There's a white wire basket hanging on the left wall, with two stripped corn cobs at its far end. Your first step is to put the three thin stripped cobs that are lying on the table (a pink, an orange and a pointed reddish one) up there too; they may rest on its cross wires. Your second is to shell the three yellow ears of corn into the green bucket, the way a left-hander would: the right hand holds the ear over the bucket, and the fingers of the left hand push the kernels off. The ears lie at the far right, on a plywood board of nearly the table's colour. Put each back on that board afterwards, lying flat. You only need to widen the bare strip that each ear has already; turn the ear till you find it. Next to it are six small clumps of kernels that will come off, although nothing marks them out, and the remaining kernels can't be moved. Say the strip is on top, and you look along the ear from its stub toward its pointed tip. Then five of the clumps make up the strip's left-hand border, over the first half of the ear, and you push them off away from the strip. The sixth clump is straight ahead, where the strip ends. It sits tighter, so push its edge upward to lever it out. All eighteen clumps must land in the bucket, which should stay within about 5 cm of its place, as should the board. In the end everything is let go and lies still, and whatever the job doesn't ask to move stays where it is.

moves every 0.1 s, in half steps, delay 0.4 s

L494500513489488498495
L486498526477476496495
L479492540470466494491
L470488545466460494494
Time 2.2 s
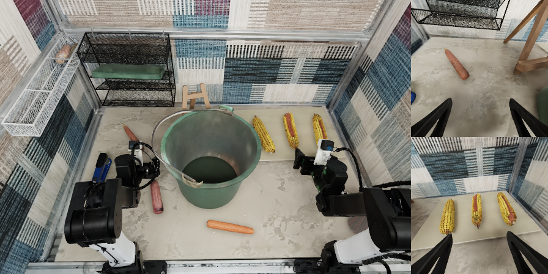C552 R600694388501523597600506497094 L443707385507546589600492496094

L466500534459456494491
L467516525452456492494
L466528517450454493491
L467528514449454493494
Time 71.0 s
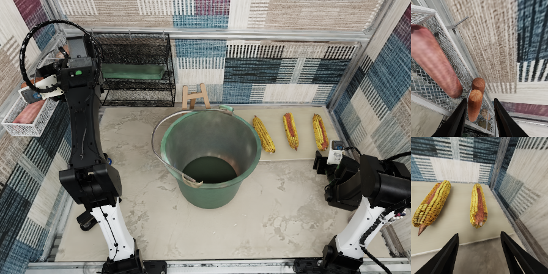C552 R625708396517529594598486487072 L382617388405526516481408535044

hold
hold
hold
L506496500
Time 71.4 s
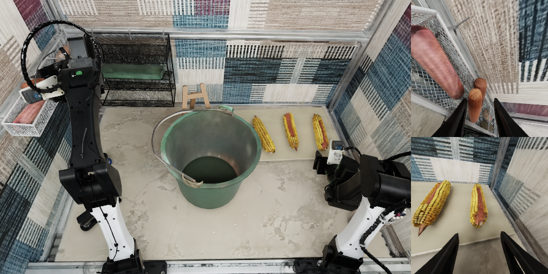C552 R625708396517529594598486487072 L382618388405526515481409536044

L510496498
L522492496
L531488491
L542484487
L549480484
L551486483499500498500
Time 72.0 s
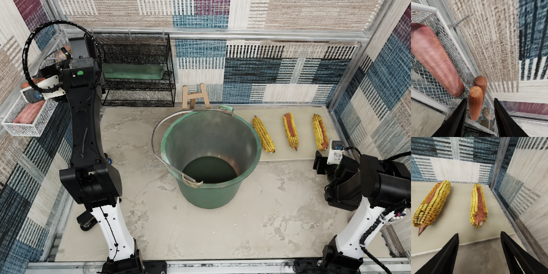C552 R625708396517529594598486487072 L383618389405526516481409537044

L552498485492504496500
L541504485478522493500
L530502483471538490500
L524494474467554491505
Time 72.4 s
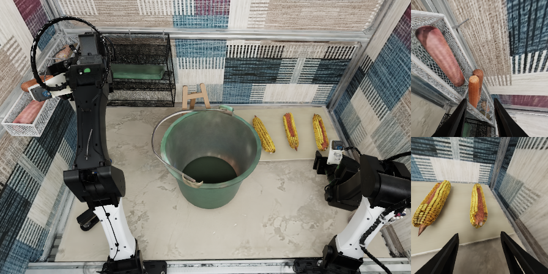C552 R625708396517529594598486487072 L391615388405525518482408535044

L526472467472568493505
L527464469477576500509
L530466478479584506506
L535478491479586512509
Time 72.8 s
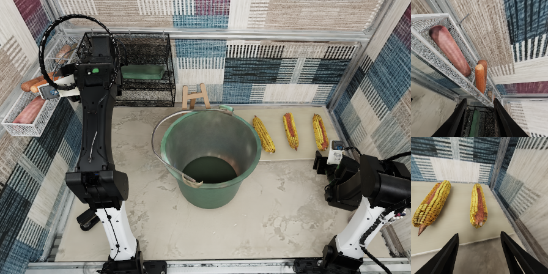C552 R625708396517529594598486487072 L398617387409531525484414549045

L539486501481588518506
L542488504485588523500
L545486500491586527500
L548480497497584531500
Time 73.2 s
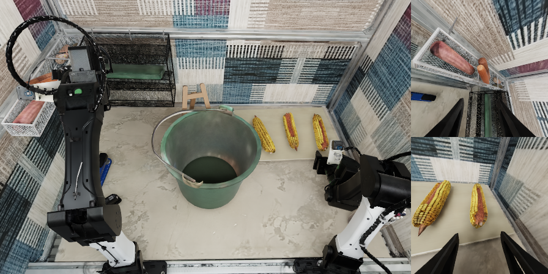C552 R625708396517529594598486487072 L401614378421538548502423564056

L552476496502580533500
L551472498506574534500
L549472501508568533500
L544470503509558529500
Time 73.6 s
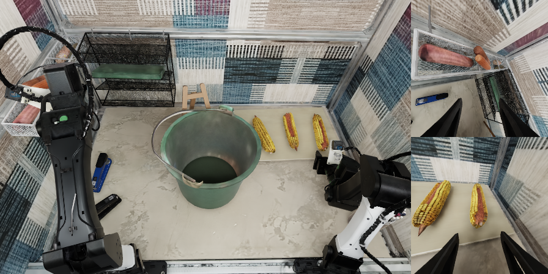C552 R625708396517529594598486487072 L404616374438541567528431567060

L540470504509548524500
L534470505511538519500
L527472503512528515500
L520472503512520510500
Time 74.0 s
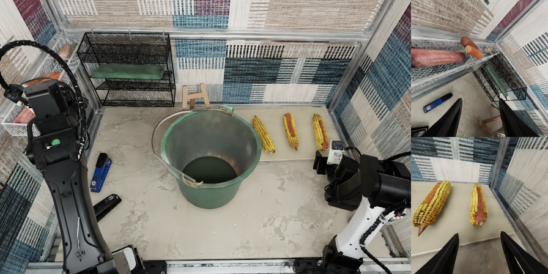C552 R625708396517529594598486487072 L408618370459536584558440555060

L514468503514514508500
L510468503513510506500
L507470502512508504500
L506472500512506504500
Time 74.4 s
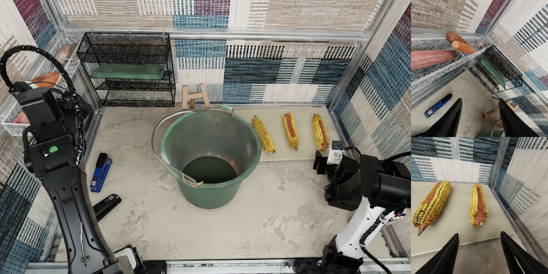C552 R625708396517529594598486487072 L411618370469534589570445546060

L506474500510506503500
L506482500507504502500
L503490501
L500496500
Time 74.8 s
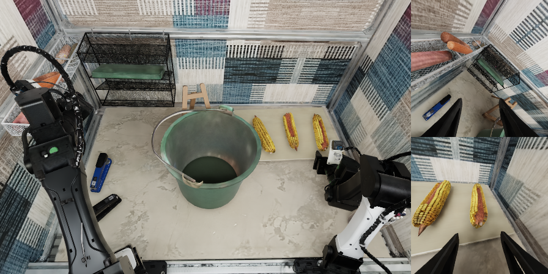C552 R625708396517529594598486487072 L412617370472532591573445542060

hold
hold
hold
hold
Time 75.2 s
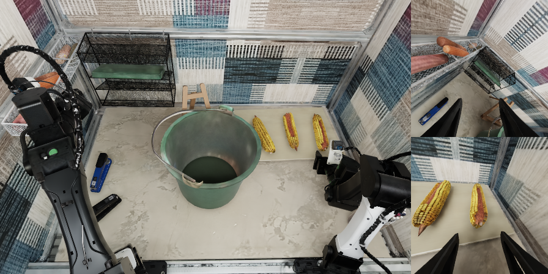C552 R625708396517529594598486487072 L413615370474528592574444538060

R505508519499500498500
R510518539497498497500
R512522555498498494500
R513518557498498494500
R506512540
R505510532499498496495
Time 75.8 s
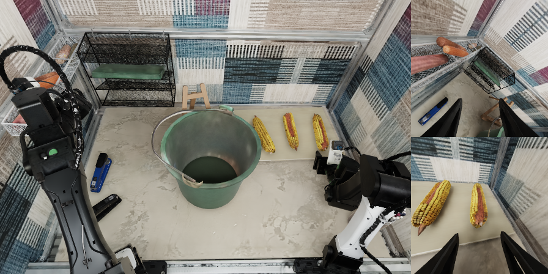C552 R625709397517529594598486487072 L413614370474528592574444538060

R502510529497500499495
R503512531
R500508523
R499508522
